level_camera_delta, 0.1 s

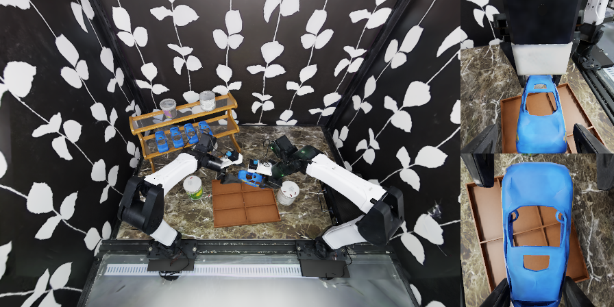R 139 689 391, -48 87 10, 15 -3 99, 49. L 48 662 410, 91 40 -13, -17 6 -98, 74. Camera 873, 1 79 61, 100 -1 0

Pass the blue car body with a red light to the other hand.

R497493502506498503458 L511500493499499497501
